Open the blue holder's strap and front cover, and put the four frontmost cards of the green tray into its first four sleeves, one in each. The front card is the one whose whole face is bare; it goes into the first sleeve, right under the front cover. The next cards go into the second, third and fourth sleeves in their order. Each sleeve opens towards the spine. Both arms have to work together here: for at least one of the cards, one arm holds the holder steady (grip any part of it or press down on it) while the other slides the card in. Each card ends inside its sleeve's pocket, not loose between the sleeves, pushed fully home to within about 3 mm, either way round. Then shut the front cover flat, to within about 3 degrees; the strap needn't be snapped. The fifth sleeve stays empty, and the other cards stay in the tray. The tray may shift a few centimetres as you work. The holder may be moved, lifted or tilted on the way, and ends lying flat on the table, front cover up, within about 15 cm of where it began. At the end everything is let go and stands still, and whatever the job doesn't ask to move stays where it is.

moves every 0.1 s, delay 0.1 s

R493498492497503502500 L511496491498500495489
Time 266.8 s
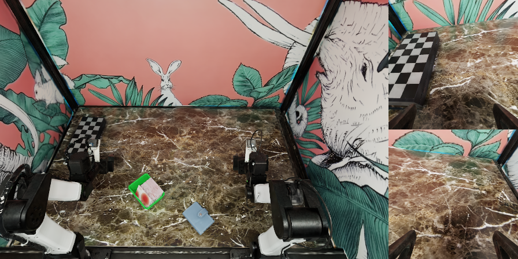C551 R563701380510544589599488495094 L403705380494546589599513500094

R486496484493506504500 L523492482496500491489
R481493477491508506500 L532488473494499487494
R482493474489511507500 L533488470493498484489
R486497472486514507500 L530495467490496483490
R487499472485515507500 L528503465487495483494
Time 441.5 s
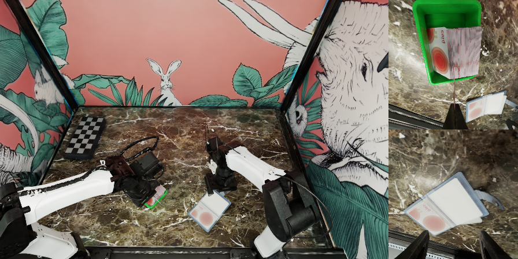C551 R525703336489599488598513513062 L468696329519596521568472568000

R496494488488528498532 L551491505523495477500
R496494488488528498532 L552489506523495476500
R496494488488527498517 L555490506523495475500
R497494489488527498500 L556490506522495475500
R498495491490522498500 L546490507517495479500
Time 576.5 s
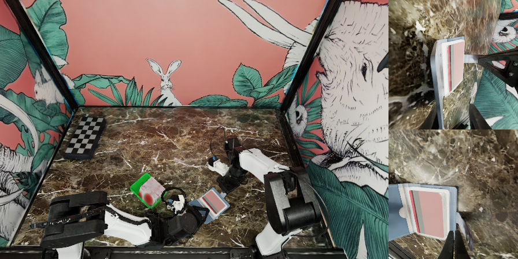C551 R532709344474596493576525560011 L517709320565555553543416534035

R493477515494499510508 L525487520
R491481516494499511517 L524496520
R491480517494499512512 L524499520
R493482512497499509506 L523503519
R496484507499499507500 L522505518
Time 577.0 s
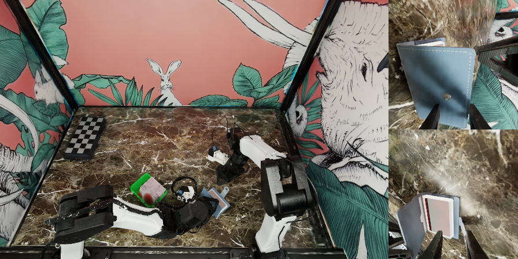C551 R530705350464592483573539557029 L526708327565555553543416534035

R498487501501499504500 L516503513
R499487502502499503500 L513505510
R500488505503499503500 L511504508
R500488505503499503500 L512504508
R500490505503499502500 L510501508
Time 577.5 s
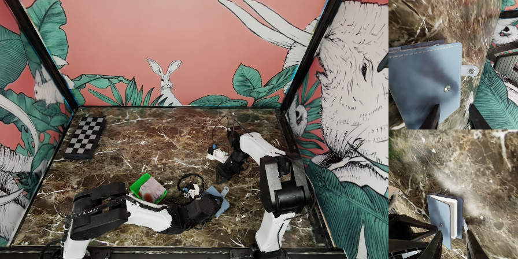C551 R529704350462591482571541557029 L529713330564557552545418535035

R500493503 L509498507
R500495501 L509498507501500497500
R500496501 L509500507
R500496501 L507503507
R500497502 L505506506
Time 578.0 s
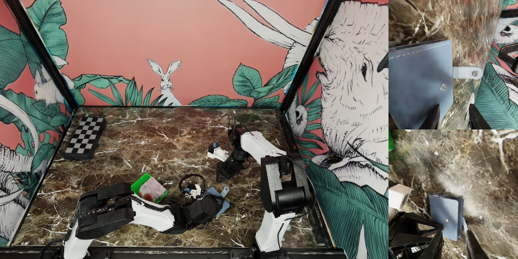C551 R529702350461590482570542558029 L531714330565555553543417534035

R500498501 L504506505
L502506505
L501506504
L501506504
L501506504
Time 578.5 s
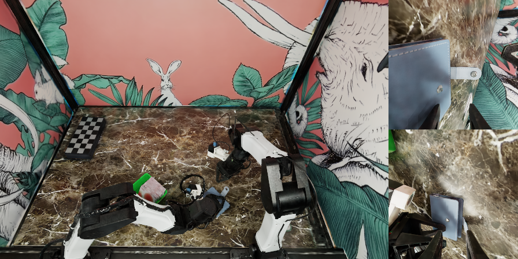C551 R529702350461591483570541558029 L532714331566554553542416534035

L501506504
L500506503
L499506502
L498505501
L497505500
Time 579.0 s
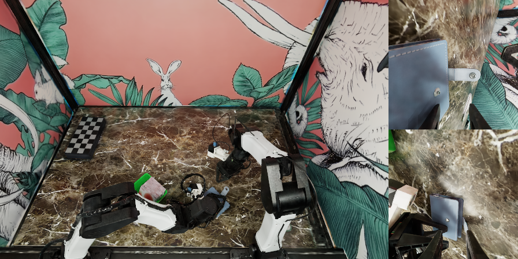C551 R529702350461591483570541558029 L533714331566553553541415534035

L497505500
L497505500
L497505500
L497505500
L497505500
L497505500
L497504500
L498504500
L498504500
L498504500
L498503500
L498503500
L498503500
L498503500
L498503500
L498503500
L498503500
L498496499
L497489499
L496482498
L494476496
L486470492
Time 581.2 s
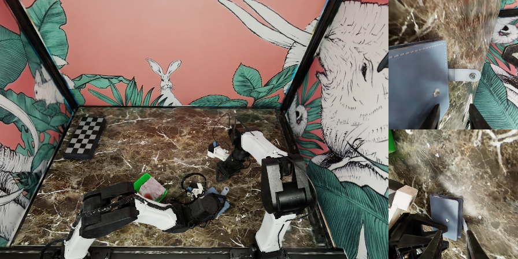C551 R529702351461591483570541558029 L532714331565556552544417534035

L481464487
L478459483502499496500
L482456482503499493500
L489452484504499490500
L501450488504499486500
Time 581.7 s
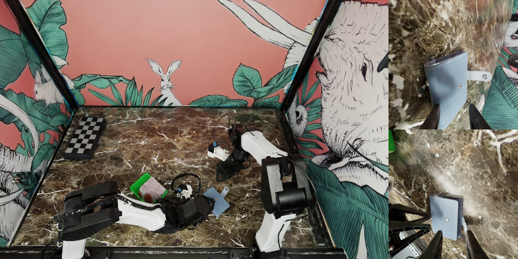C551 R529702351461591483570541558029 L518715327556566551555425537035

L508445491504499483500
L511443492504499481500
L510444492504499481500
L511444492505499481500
L512445492505499481500
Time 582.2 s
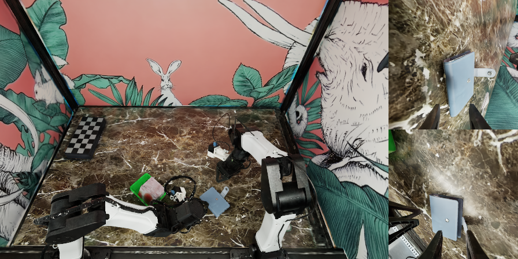C551 R529702350461591483570541558029 L514713325555566551556426537035

L512446492505499481500
L512447493504499481500
L513447494504499481500
L515448495504499481500
L517450496504499481500
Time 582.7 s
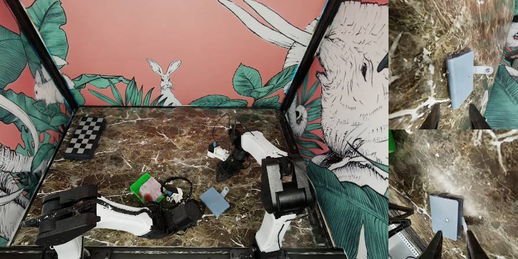C551 R529702350461591483570541558029 L511711323555566551556426536035

L518451496504499481500
L519451497504499481500
L519451497504499481500
L519451497504499481500
L518454498504499482500
L515463501504499485500
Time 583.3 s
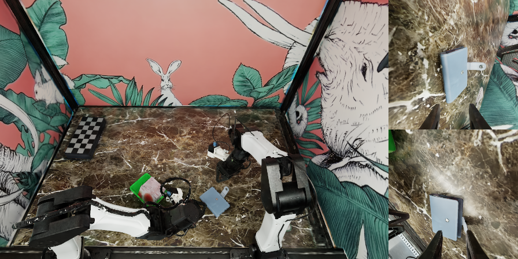C551 R529702350461591483570541558029 L513705322559562552551421535035

L511476503503499489500
L508487502502500493500
L505493501501500496500
L503496500
hold
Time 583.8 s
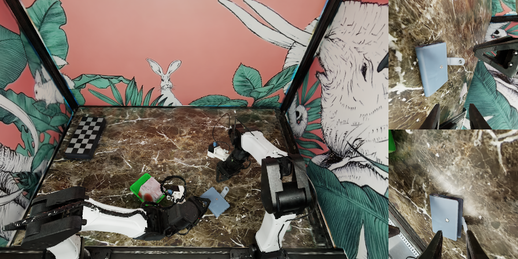C551 R529702350461591483570541558029 L516699323564554554543416534035

hold
hold
hold
hold
hold
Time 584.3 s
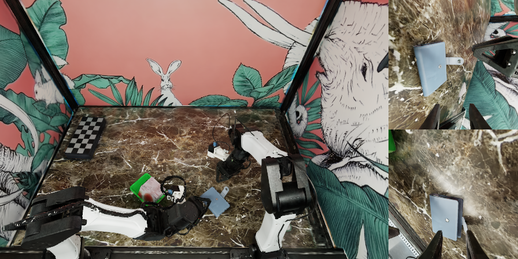C551 R529702350461591483570541558029 L516699323564554554542416534035

hold
hold
hold
hold
hold
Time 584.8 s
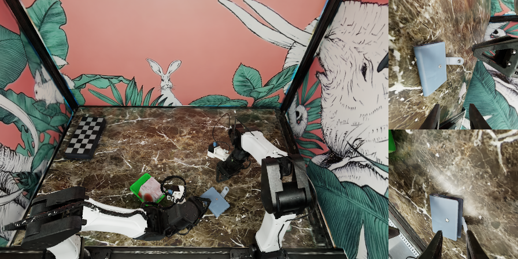C551 R529702350461591483570541558029 L516699322564554554542416534035

hold
hold
hold
hold
hold
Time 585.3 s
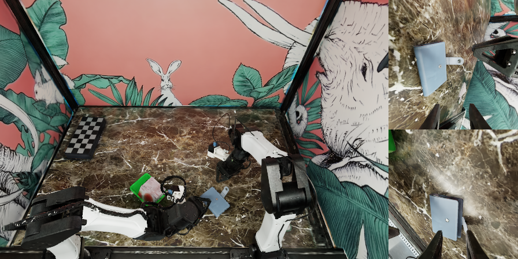C551 R529702350461591483570541558029 L516699322564554554542416534035

done
